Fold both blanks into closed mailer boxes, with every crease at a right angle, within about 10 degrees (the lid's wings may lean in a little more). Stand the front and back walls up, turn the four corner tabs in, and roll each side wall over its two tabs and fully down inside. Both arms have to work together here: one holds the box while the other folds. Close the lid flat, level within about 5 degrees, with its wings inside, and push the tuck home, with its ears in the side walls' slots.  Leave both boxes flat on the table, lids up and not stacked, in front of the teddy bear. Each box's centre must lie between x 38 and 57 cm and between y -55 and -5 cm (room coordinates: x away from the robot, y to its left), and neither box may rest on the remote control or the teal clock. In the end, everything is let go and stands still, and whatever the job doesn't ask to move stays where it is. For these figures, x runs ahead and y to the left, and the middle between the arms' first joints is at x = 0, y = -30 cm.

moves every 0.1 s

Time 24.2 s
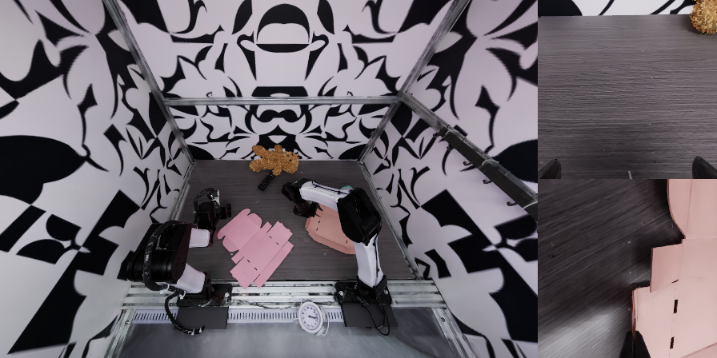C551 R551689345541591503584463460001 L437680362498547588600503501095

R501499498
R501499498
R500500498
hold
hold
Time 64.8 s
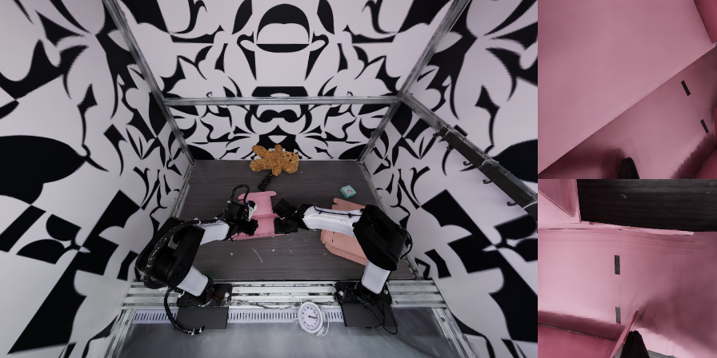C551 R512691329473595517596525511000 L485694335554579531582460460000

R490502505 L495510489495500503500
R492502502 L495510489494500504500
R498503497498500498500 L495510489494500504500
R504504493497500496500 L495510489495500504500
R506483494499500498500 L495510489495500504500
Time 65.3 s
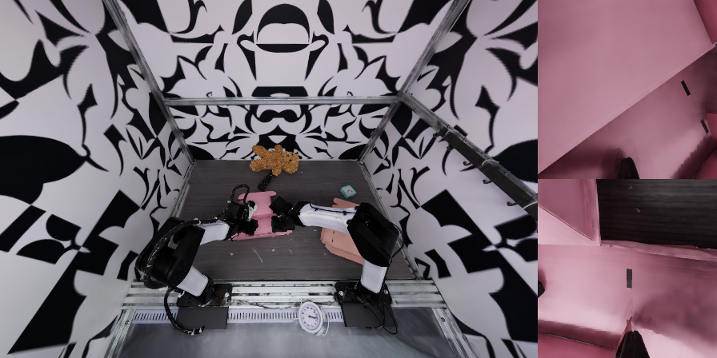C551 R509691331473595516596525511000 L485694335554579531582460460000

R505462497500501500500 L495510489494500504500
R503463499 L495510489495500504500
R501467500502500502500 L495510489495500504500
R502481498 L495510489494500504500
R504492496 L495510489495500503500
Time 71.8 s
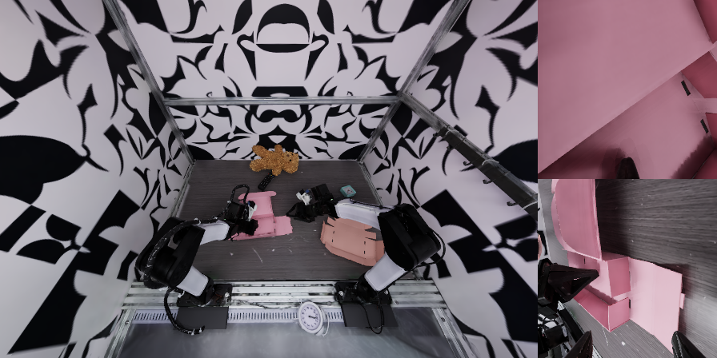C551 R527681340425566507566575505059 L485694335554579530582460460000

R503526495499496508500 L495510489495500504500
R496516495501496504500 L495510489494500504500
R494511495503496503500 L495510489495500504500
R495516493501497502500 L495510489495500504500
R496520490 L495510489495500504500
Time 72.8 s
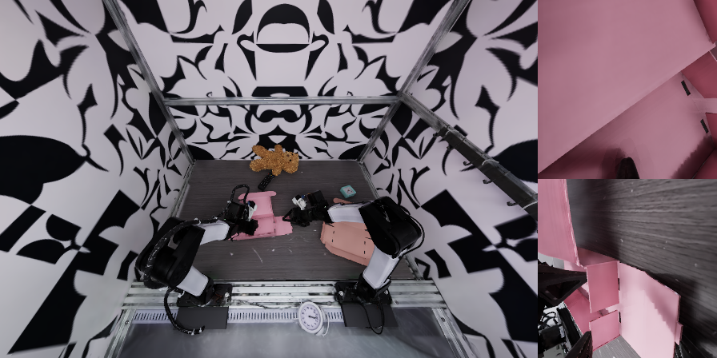C551 R521689338421561504561579506059 L485694335554579530582460460000

R480506495 L495510489494500504500
R481507495499502498500 L495510489495500504500
R481507495499502497500 L495510489495500504500
R487505495499502492500 L495510489494500504500
R494503495499503487500 L495510489495500504500
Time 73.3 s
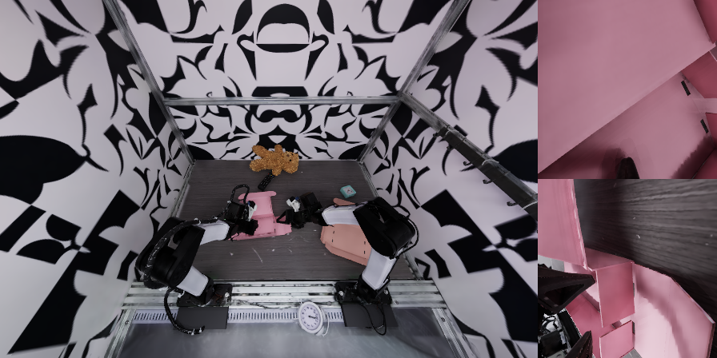C551 R514689336422562504562578505059 L485694335554579530582460460000

R496500495500503481500 L495510489495500504500
R497496494501504477500 L495510489495500504500
R494491493504504475500 L495510489495500503500
R493486494505503475500 L495510489495500504500
R489485494506502477500 L495510489494500504500
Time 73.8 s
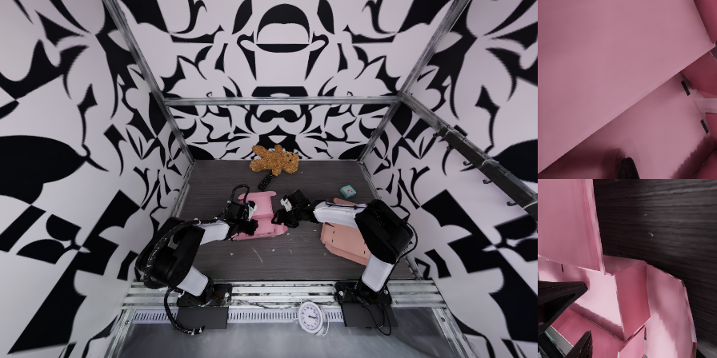C551 R508687335441580508581559506059 L485694335554579530582460460000

R489486495505501478500 L495510489495500504500
R492482496504501485500 L495510489495500504500
R496478497502501490500 L495510489495500504500
R499479499502503495495 L495510489495500504500
R498477500504504500495 L495510489494500504500
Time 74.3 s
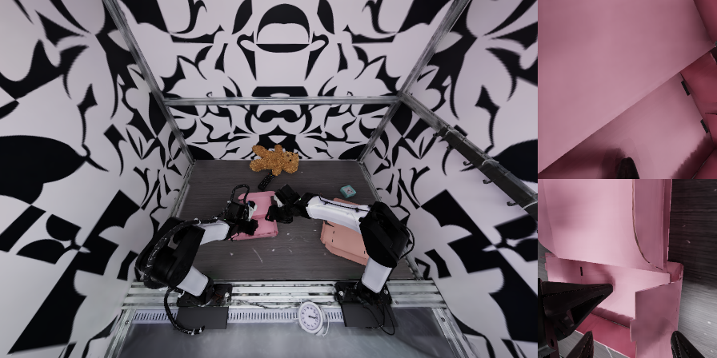C551 R502678336450586512587549508056 L485694335554579530582460460000

R491482500506504502484 L495510489495500503500
R484484500508504504487 L495510489495500504500
R482494501510504503479 L495510489495500504500
R483503502511505501485 L495510489495500504500
R492516502511505496478 L495510489495500504500
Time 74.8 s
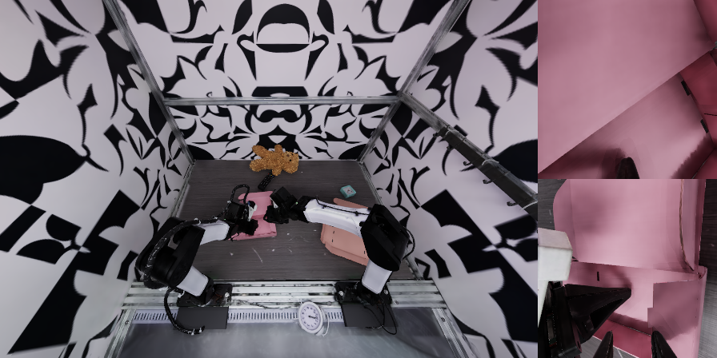C551 R497676335449584520586550509026 L485694335554579530582460460000

R501529500509505492485 L495510489495500504500
R509536500507503488486 L495510489495500503500
R514539499505502485493 L495510489495500503500
R513531498503501487500 L495510489494500504500
R510524497503500489500 L495510489495500504500
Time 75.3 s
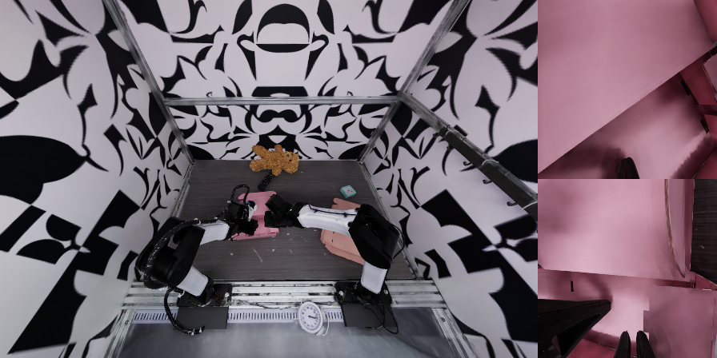C551 R497685335458587526591541509007 L485694335554579530582460460000

R508516496502500492500 L495510489495500504500
R507512496502500493500 L495510489495500504500
R506510497501500494500 L495510489494500504500
R506510497501500495500 L495510489495500504500
R506510496501499495500 L495510489495500504500
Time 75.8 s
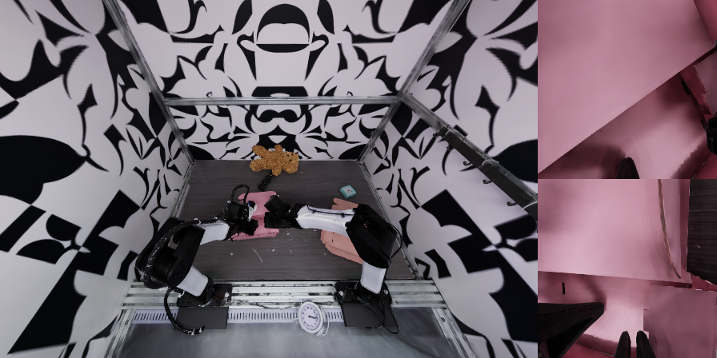C551 R498686335460588527592539509007 L485694335554579530582460460000

R506509496501499495500 L495510489495500504500
R506509496500499496500 L495510489495500504500
R505508497500500497500 L495510489495500504500
R505506497 L495510489495500503500
R503504498 L495510489495500504500
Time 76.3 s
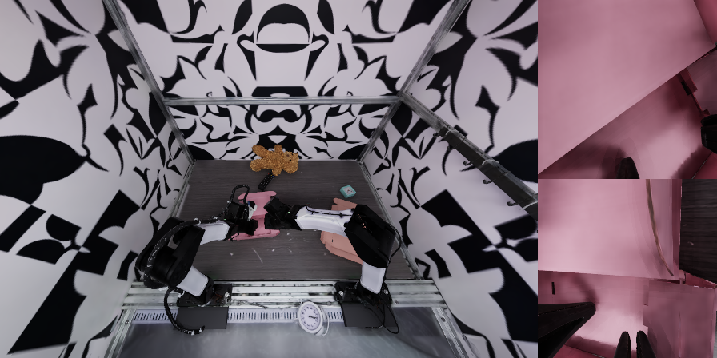C551 R499688335463589528593536510007 L485694335554579530582460460000

R501502499 L495510489495500504500
L495510489495500504500
L495510489495500503500
R509493497500500491500 L495510489494500504500
R517486494500500482500 L495510489495500504500
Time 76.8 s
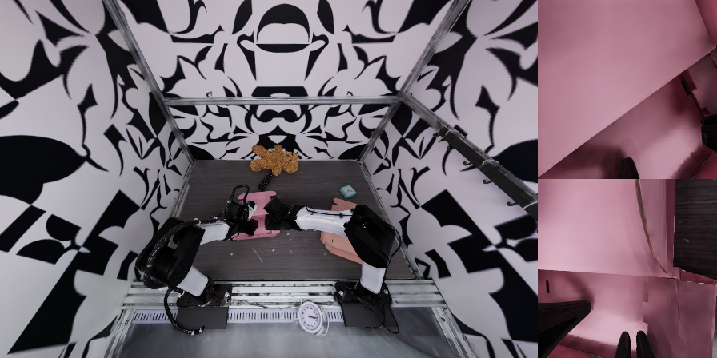C551 R500688334467590527594532510007 L486694335554579530582460460000

R516474497501500483521 L495510489495500504500
R516466502502500486521 L495510489495500504500
R517473506503501490533 L495510489495500504500
R518477508504501492522 L495510489495500504500
R514481509505501495527 L495510489495500504500
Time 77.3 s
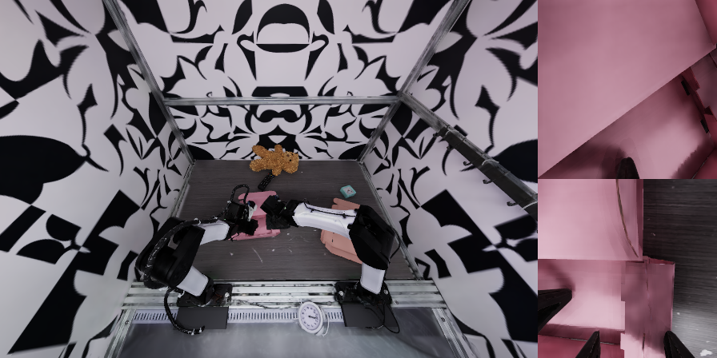C551 R505684333482594527598516511047 L486694335554579530582459460000

R509481510505501497516 L495510489495500504500
R503486511506501500511 L495510489495500504500
R500492511506501501500 L495510489495500504500
R498501510505502500500 L495510489495500503500
R497511508504502498500 L495510489495500504500
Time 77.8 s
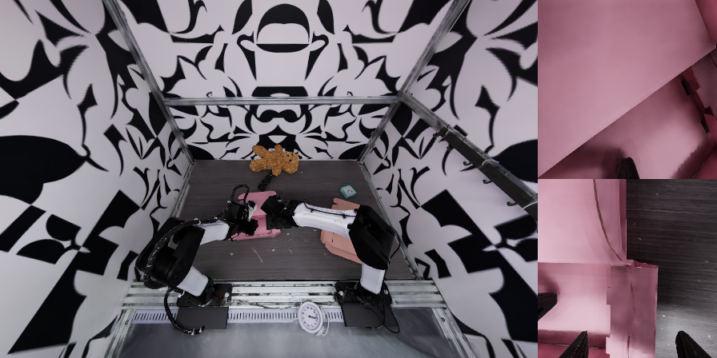C551 R508685334488594531599509512065 L486694335554579530582459460000

R496517506503502497484 L495510489495500504500
R494520504502502497484 L495510489495500504500
R490514503503501497475 L495510489495500504500
R487508503503501498484 L495510489495500504500
R489503505503502499482 L495510489495500504500
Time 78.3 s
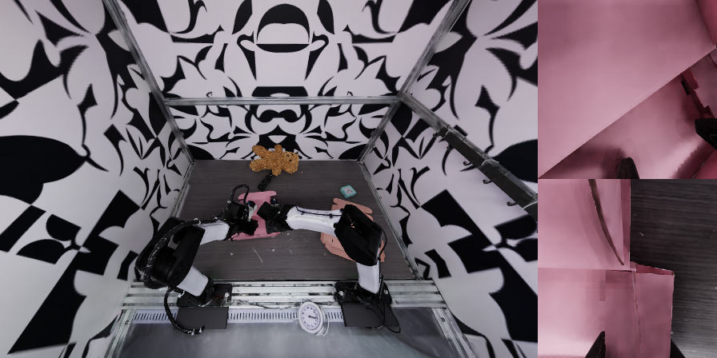C551 R507692334495595532599501513037 L486694335554579530582459460000

R491505506502502501488 L495510489495500504500
R493505506501501503483 L491504487491496505500
R494506505501501503483 L487499484488492506500
R496506505501501503476 L488481480486493506500
R497506505501502503476 L491463480487495504500
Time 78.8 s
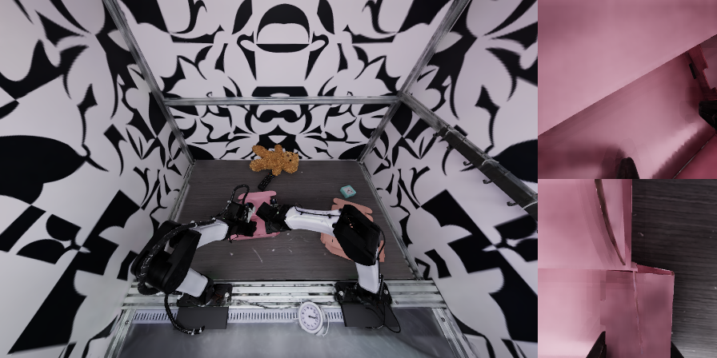C551 R507692334496595532599500513036 L483694329548585522586459468000

R497506505501502503470 L478448487485487498500
R497506505501502503470 L469433502487478490500
R497506505501501503471 L450438527492471487540
R496506504501501503490 L438450543494470488540
R496506504 L459465537499481491526
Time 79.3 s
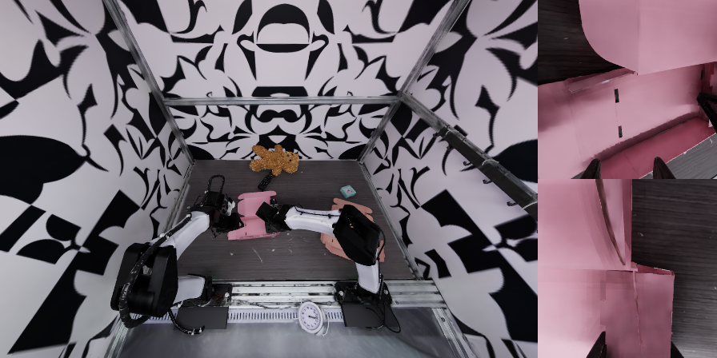C551 R507692334496595532599500513036 L463680331545587518588453508039

R496506504 L484474526503492493500
R496506504 L504478516507501494500
R496506504 L507478518510502495500
R496506504 L506477522512502496500
R496506504 L505477523513501497500
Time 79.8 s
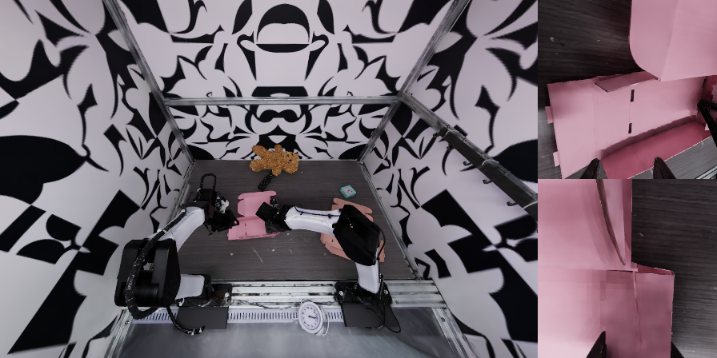C551 R507692334496595532599500513036 L460679330547587515586451515039

R496506504 L504479522512501497500
R496506504 L503483518510501498500
R496506504 L501488512507501499500
R496506504 L500493506505500500500
R496506504500501503490 L499497502
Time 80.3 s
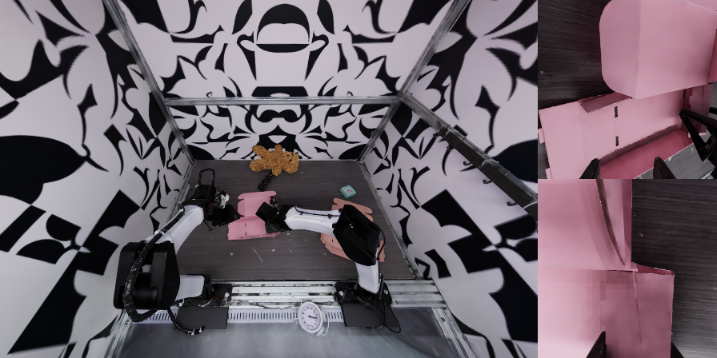C551 R507692334496595532599500513036 L462674336549584524585448508039

R496506504
R496506504 L499503499
R496506504 L499504498
R496506504 L499504498
R496506504 L499504498
R496506504 L499504498
R496506504 L499504498
R496506503 L499504498
R496506503 L499504498
R496506504 L499504498
R496506504 L500504498
R496506504 L499503499
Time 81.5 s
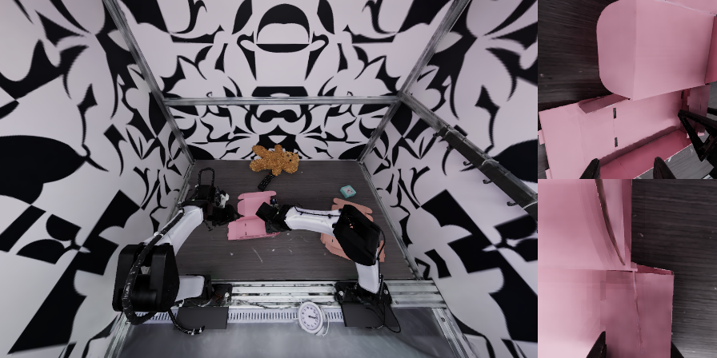C551 R507692334496595532599500513036 L462674336549583525585448508039

R496506503 L499502499
R496506504
R496506504
R497505503 L513502504506504502480
R498503503 L527502508514507505480
R498502503500501502517 L541502506519512506469
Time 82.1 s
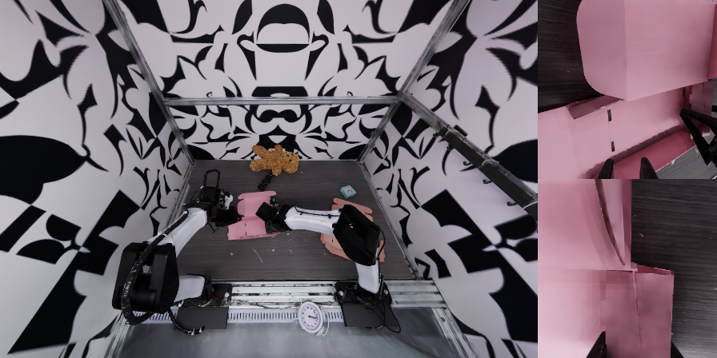C551 R507692334496594532599500513036 L467677335549584524587450500013

R499501503500501503517 L545497507523514506480
R497495503499501505521 L545502513526518506494
R495489503498501508507 L546511516527522506500
R495482504499501510500 L531525514519516504500
R497477505500501512500 L515535510511508502500
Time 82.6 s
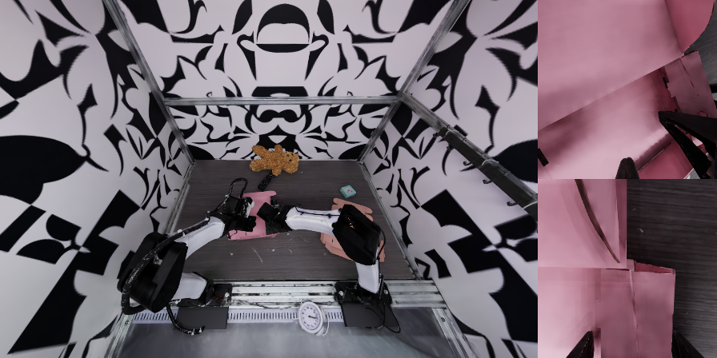C551 R508694333494595530599502513057 L484686333550583527586459469000

R497476505501501511500 L504528509507502500500
R493475507502501510500 L502518510506501500500
R491478508502501508500 L502511511506501499500
R492482506501501507500 L501512508504501500500
R492483506501501506491 L500510504503501500500
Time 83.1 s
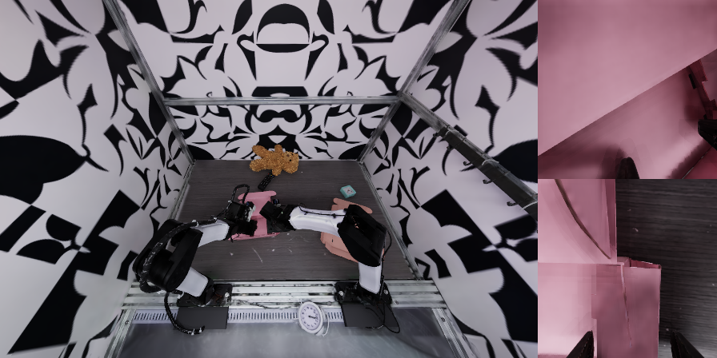C551 R508692333491595530599506512056 L484694334550582528585459468000

R490484505501501506491 L498510501
R489484505502502504484 L496510498
R487486505502501502489 L495510496499500503500
R486488504502501501487 L495510496498500503500
R488493502502501499493 L495510496498500503500
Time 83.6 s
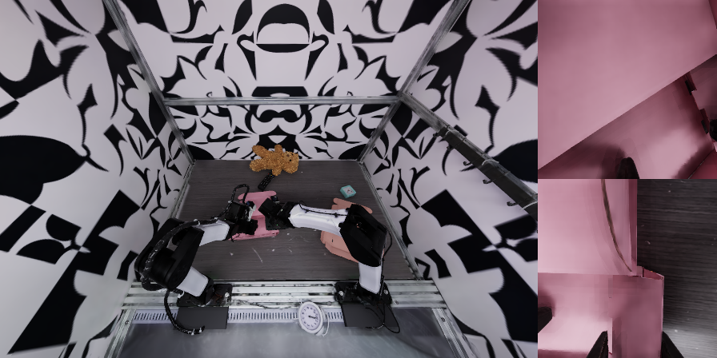C551 R505688335487594531599509512034 L485694335552580530584458466000

R492499500 L495510495498500504500
R496503499 L494510495498500504500
R499506499 L494510495498500504500
R500506500 L494510496498500503500
R499506500 L495510495498500503500
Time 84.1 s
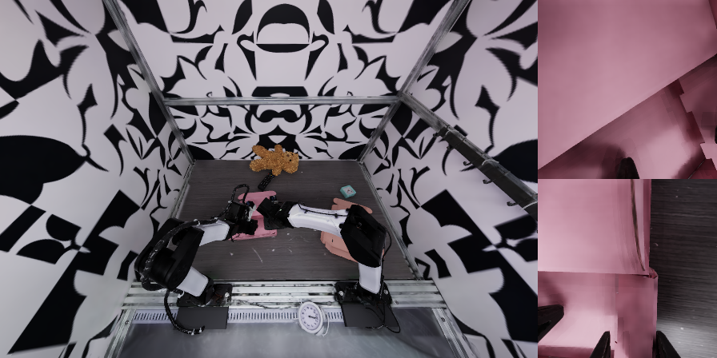C551 R504687335487594532599509513033 L485694335552580530584458466000

R499506500 L495510495498500503500
R499505500 L494510495498500504500
R500502499 L494510495498500504500
L494510495497500504500
L495510495497500503500
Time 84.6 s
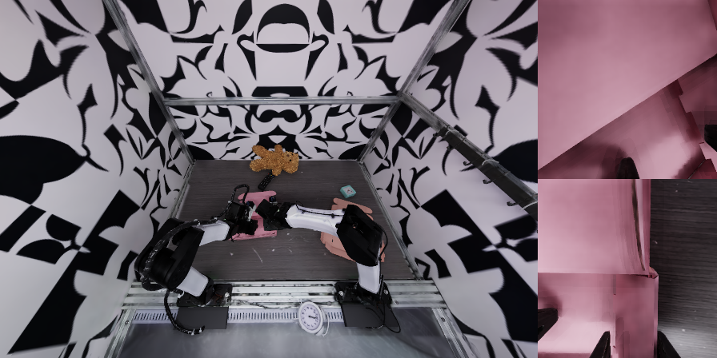C551 R504689335490594532599507511033 L485694335552580530584458466000

L495510495497500503500
L495510495498500504500
L494510495498500504500
L494510495498500504500
R501502501500500500493 L494510495497500503500
R503504502501500499493 L495510495497500503500
R504508502501500498492 L495510495497500503500
R504513502501500498500 L494510495498500504500
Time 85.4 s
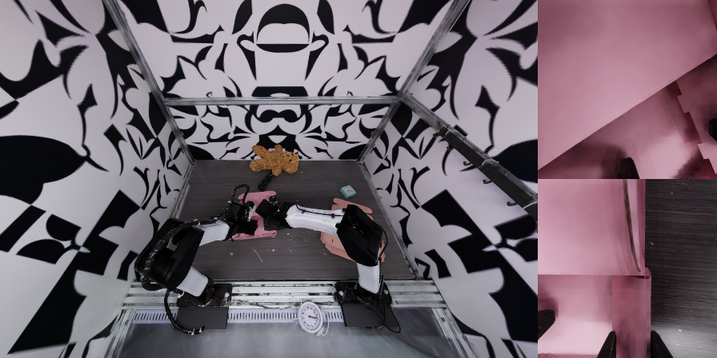C551 R504689335491594533599505511024 L485694335552580530584458466000

R504516502501500497492 L492505489494500505500
R504517501500499497494 L489500483491500506500
R505516500500499498491 L489483479489500506500
R505514499499499499493 L491465478488499505500
R505512498499499499491 L478449485485490498500
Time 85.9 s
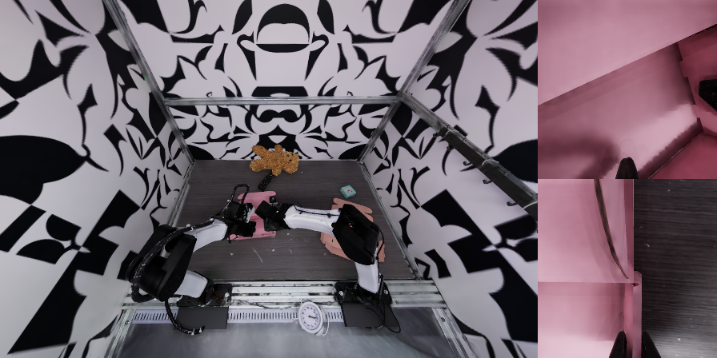C551 R505691336494594533599503510012 L483692329548585523586459470000

R505510498499499499494 L465440493483480491500
R505510498 L442453508483473490540
R505510498 L432468519483472491540
R505510498 L455482514487482493526
R505510498 L483489504492493494500
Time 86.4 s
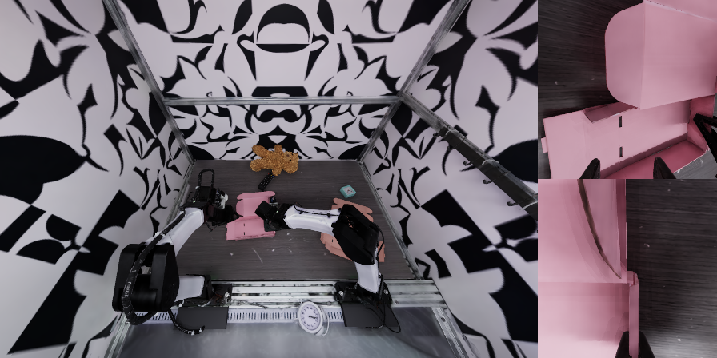C551 R505692336494594534599503511005 L459676338545585528587451510039

R505510498499499499507 L504493494496502495500
R505510498 L508492495498504496500
R505510498 L506492498500503497500
R505510498 L506492500501503497500
R505510498 L505492502501502498500
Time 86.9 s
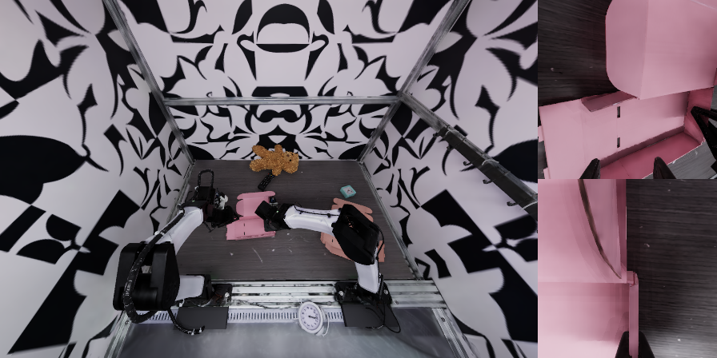C551 R505692336494594534599503511005 L460676336548585524585449511039

R505510498 L504493503
R505510498 L502495502
R505510498
R505510498
R505510498
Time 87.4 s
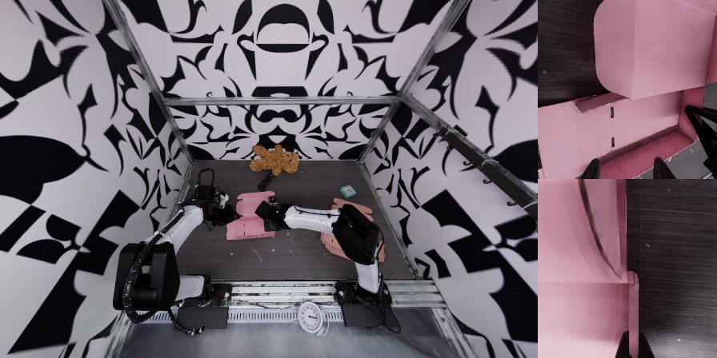C551 R505692336494594534599503511005 L461674336549584524585448510039

R504510498
R504510498
R512510501499501500500 L508500507501501500500
R520509505499502500500 L516499514501502500500
R527509507499504500500 L523499520501504500500
R534510509498505498500 L524500523501503500500
R541510510498507496500 L523502523501503501500
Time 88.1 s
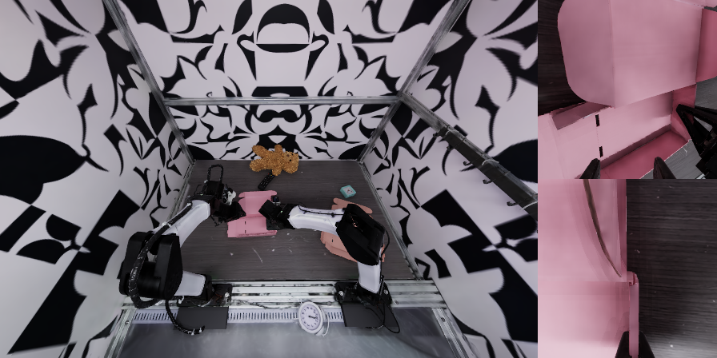C551 R508692338490593535599507509005 L469674340551584520585447503039

R545510509497507495500 L522502521501503501500
R539509504497505494500 L513502517
R531509500497504493500 L504502512
R524509497497502493500 L498502507501497502500
R522509495497502493500 L497503506501497502500
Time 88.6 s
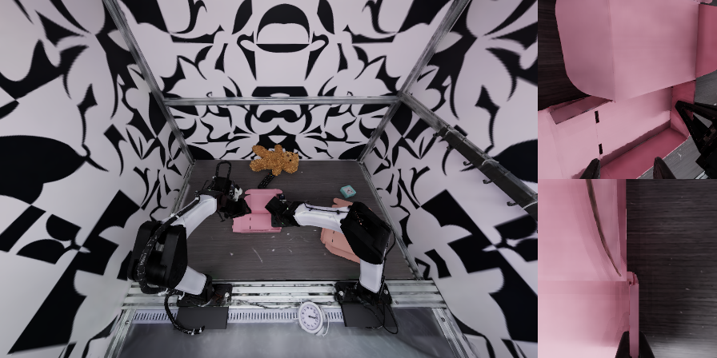C551 R513692340491593535600508504005 L474674343552583518585447500039

R522509495497502493500 L497503506501498502500
R522509495497502493500 L498503505
R521509495497501493500 L498502504
R521509495497501493500 L499501503
R521509495497501493500 L500500502
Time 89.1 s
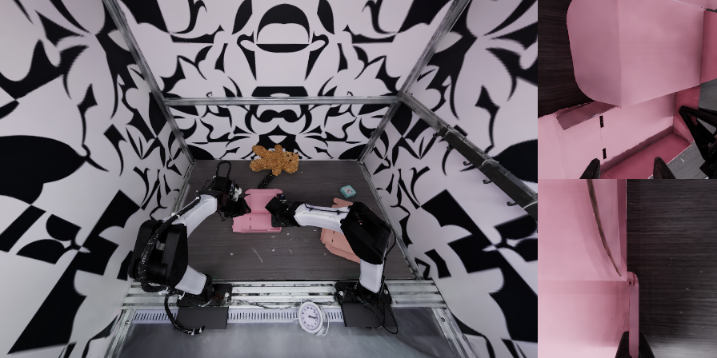C551 R513692340490593536600509504005 L474674344551584520586448501039

R521509495497501493500
R521509495497501493500
R521509495497501493500
R521509495497501493500
R510506498497502493500
R499503501497501493500
R499503501497501493500
